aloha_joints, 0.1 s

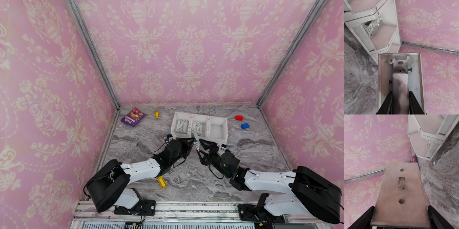R joints 54 78 23 47 16 107, 264 -18 189, 77 62 -15, -27 10 -96, 71. L joints -46 79 32 31 -5 -97, 295 22 183, 73 -63 -28, 27 -11 96, 21. Camera -134 88 897, 65 5 -76, 5 -100 -3
[-0.796, 1.373, 0.557, 0.538, -0.085, -1.687, 0.23, 0.945, 1.363, 0.404, 0.818, 0.271, 1.860, 0.76]

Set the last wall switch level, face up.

[-0.793, 1.376, 0.559, 0.527, -0.077, -1.686, 0.00, 0.950, 1.372, 0.402, 0.827, 0.283, 1.872, 0.52]
